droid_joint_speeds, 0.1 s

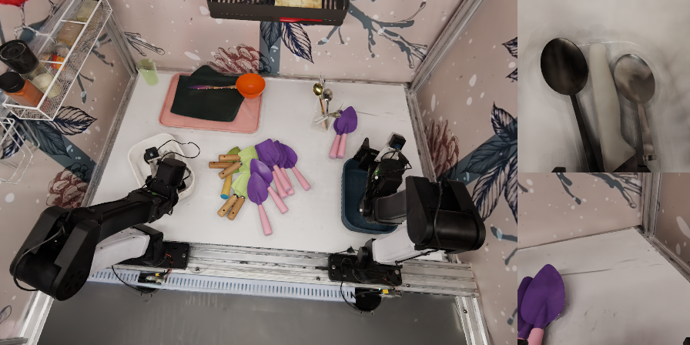R joints -2 88 10 69 12 7, 356 -355 124, 95 -25 -18, -27 -96 -7, 88. L joints -18 63 9 4 -33 -33, 248 322 40, 67 37 -64, 47 -88 -1, 38. Camera -131 -3 843, 45 2 -89, 7 -100 1

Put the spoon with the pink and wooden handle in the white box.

[0.00, 0.00, 0.00, 0.00, 0.00, 0.00, 0.00, 0.05, -0.41, 0.19, -0.62, 0.04, 0.06, 0.56]
